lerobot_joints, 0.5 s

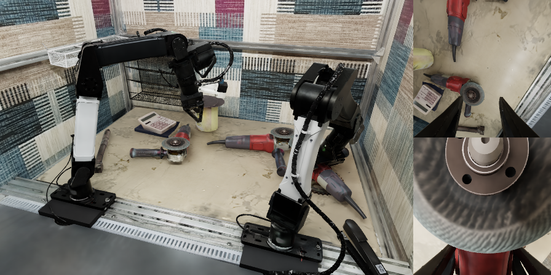R joints -25 98 59 -38 -22 -58, 332 -395 52, 34 24 -91, 57 -82 0, 71. L joints -49 105 109 -78 -2 20, 264 7 228, 21 -19 -96, -92 -36 -13, 59. Camera -531 -268 600, 84 26 -48, 29 -96 -1
{"right_j1.pos": -25.1, "right_j2.pos": 98.0, "right_j3.pos": 59.1, "right_j4.pos": -37.6, "right_j5.pos": -21.7, "right_j6.pos": -58.1, "right_grip.pos": 75, "left_j1.pos": -49.5, "left_j2.pos": 104.8, "left_j3.pos": 109.4, "left_j4.pos": -78.1, "left_j5.pos": -2.4, "left_j6.pos": 20.2, "left_grip.pos": 63}

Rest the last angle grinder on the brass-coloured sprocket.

{"right_j1.pos": -25.2, "right_j2.pos": 99.6, "right_j3.pos": 56.1, "right_j4.pos": -37.1, "right_j5.pos": -19.6, "right_j6.pos": -57.8, "right_grip.pos": 100, "left_j1.pos": -49.5, "left_j2.pos": 104.8, "left_j3.pos": 109.4, "left_j4.pos": -78.1, "left_j5.pos": -2.4, "left_j6.pos": 20.2, "left_grip.pos": 64}
